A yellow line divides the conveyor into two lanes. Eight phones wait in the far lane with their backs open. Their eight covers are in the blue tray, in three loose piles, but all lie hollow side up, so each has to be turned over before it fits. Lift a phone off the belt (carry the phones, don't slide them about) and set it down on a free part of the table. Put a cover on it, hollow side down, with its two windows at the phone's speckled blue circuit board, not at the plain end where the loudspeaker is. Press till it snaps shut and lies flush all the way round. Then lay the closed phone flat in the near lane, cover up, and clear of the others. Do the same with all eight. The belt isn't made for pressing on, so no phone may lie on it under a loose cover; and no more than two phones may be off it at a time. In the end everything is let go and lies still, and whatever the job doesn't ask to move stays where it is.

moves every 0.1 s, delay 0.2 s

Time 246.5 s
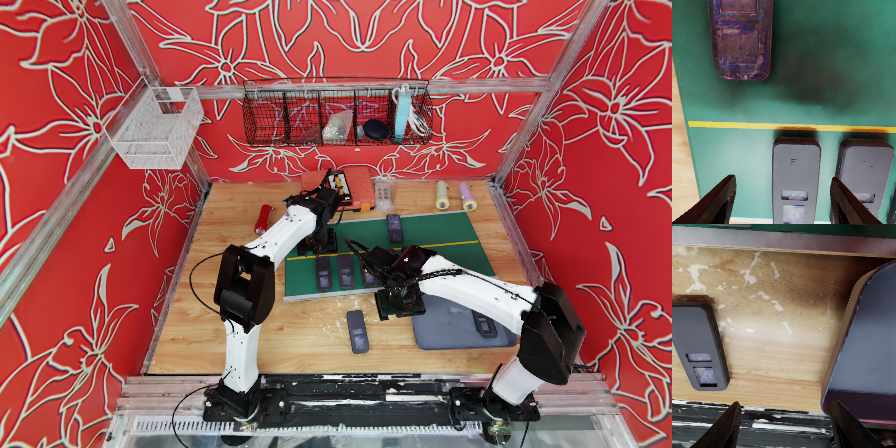C552 R529695321500600498599501517066 L477695373497599516599501512067

R470512494 L486497541508506500500
R475511496 L488498536508505500500
R478511497 L490498533507505500500
R482511498 L493499529507504500500
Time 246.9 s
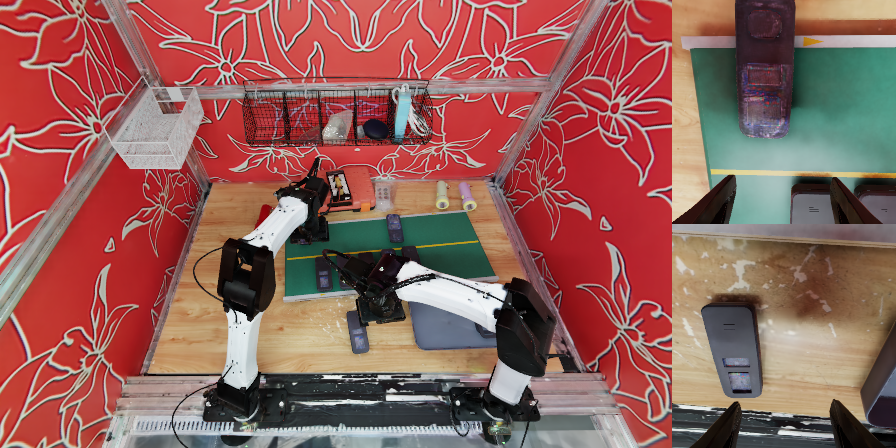C552 R519697318499600498599501517066 L471696383497598520600501510067

R485511498 L494499527507504500500
R488510498 L496500523507504500500
R489510498 L496499522507504500500
R491509498499501499500 L497498521507503500500
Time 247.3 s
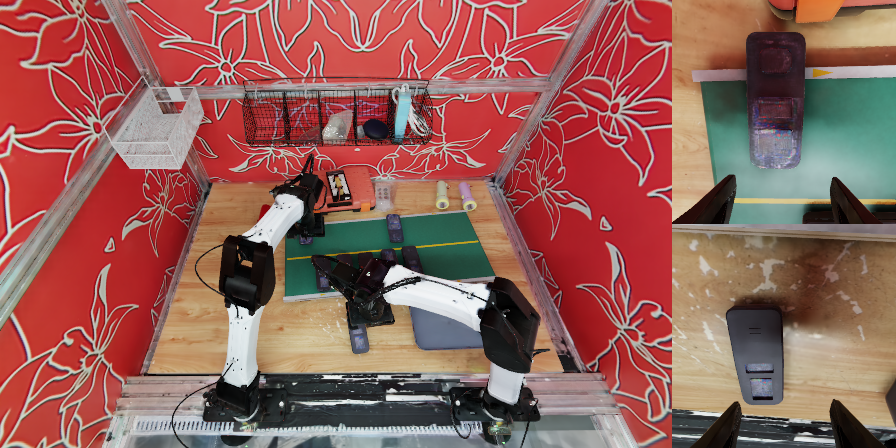C552 R513700317499600499599501516066 L468699389497597523600501507067

R491509499 L497499520507503500500
R492509499 L497499519507502500500
R493509499 L497500519507502500500
R493509498 L496501518506502500500
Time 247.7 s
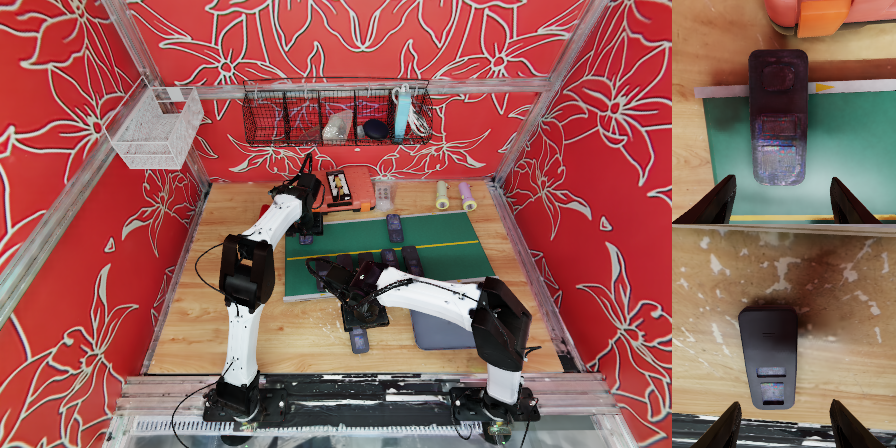C552 R510702317499600499599501516066 L467699392498596526600501506067

R493509498 L495504516505502500500
R494508499 L496504513504502500500
R497506499 L498502511504502500500
R498505500 L499501508503502500500
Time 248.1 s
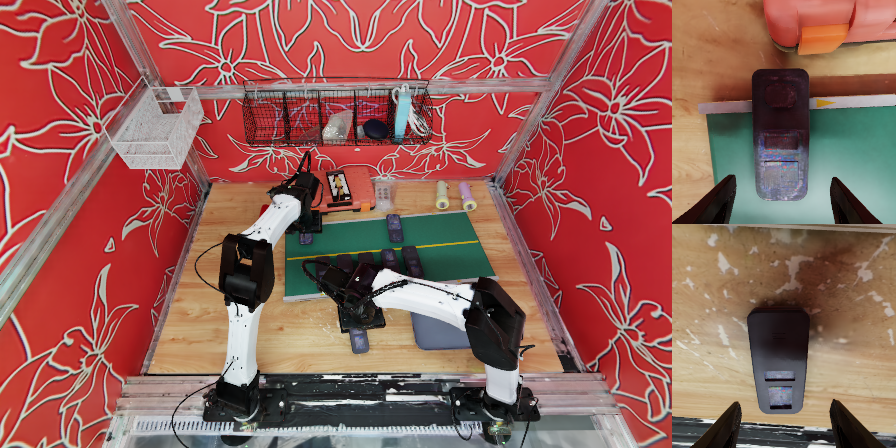C552 R508703316499600498599501516066 L466700395498595530600500505067

R499505500 L499501507
R499505500 L499501506
R500505499 L499501506
R500504499 L499501505
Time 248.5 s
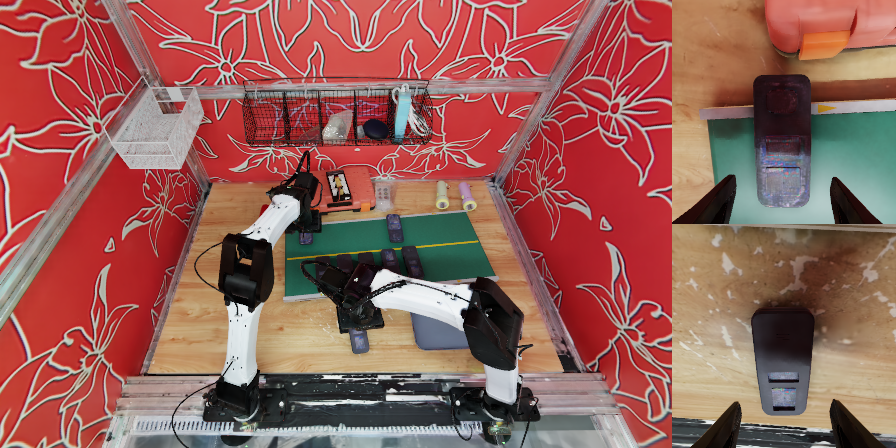C552 R508703316499600498599501515066 L466700396498595531600500504067

R500502500 L499501504
L500501502
hold
hold
